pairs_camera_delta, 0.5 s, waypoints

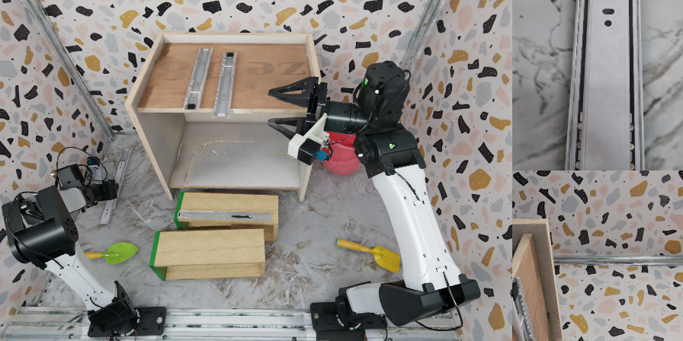R 36 -117 535, -98 -16 14, -1 -62 -78, 66. L -533 59 1010, -7 -13 99, 100 -8 6, 59. Camera 878, 0 -62 -79

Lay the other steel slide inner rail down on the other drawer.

R: position x=+0 y=+0 z=+0 grip=+1 | L: position x=+5 y=-15 z=+17 rotation rx=+1.9 ry=+1.5 rz=+1.2 grip=+1
